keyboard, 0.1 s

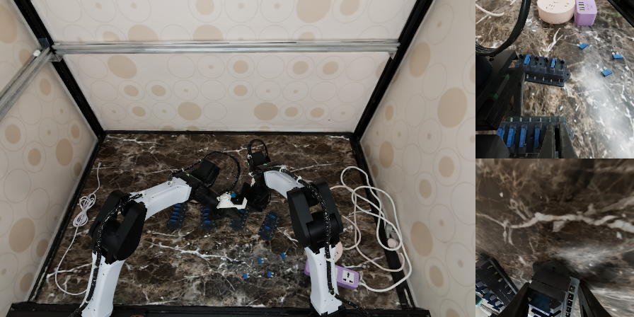R 17 904 488, -40 92 0, 88 39 -28, 49. L -10 860 426, 75 63 -22, -29 1 -96, 4. Camera 929, -1 79 62, 100 1 0

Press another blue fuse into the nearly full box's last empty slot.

R> x6 L> x4
